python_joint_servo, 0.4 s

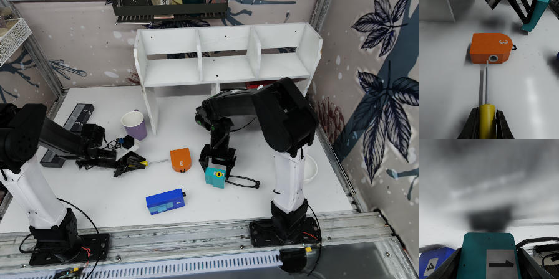R joints 33 107 70 -70 -17 50, 192 -121 46, -40 10 -91, -30 -95 3, 64. L joints -5 102 35 -1 59 66, 271 136 24, 11 -86 -49, -99 -13 1, 19. Camera -227 -69 712, 65 -5 -76, -8 -100 -1
right.servo_j([0.583, 1.869, 1.221, -1.220, -0.291, 0.867])
right.gripper.move(0.064)
left.servo_j([-0.091, 1.784, 0.608, -0.024, 1.027, 1.149])
left.gripper.move(0.019)

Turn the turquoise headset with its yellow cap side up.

right.servo_j([0.577, 1.908, 1.179, -1.182, -0.388, 0.866])
right.gripper.move(0.023)
left.gripper.move(0.000)
